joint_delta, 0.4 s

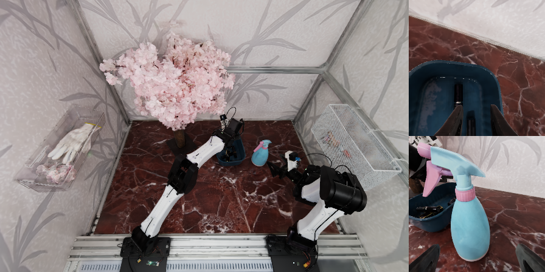R joints -22 105 21 70 -52 -9, 370 -311 104, 85 51 -15, 51 -86 -4, 92. L joints -41 148 137 -32 -20 -47, 537 -88 118, 74 -19 -65, 8 -93 37, 32. Camera -107 69 889, 63 -1 -78, -1 -100 1

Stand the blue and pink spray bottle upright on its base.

R497499502517497496501 L500500500500500500501
